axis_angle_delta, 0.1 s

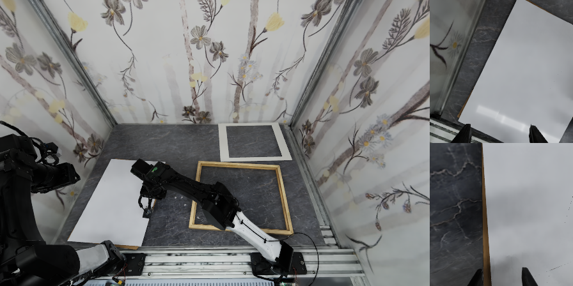R 254 215 45, 3 35 -94, 5 94 35, 31. L 227 449 248, 35 14 -93, 37 -93 0, 50. Camera -60 -60 803, 64 -1 -77, -1 -100 1

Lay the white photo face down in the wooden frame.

right position: 0.5 0.5 -1.4; rotation: 1.00 -0.01 -0.02 2.1; gripper: 3.0
left position: 0.0 0.0 0.0; rotation: 0.11 -0.97 -0.22 0.1; gripper: 5.0
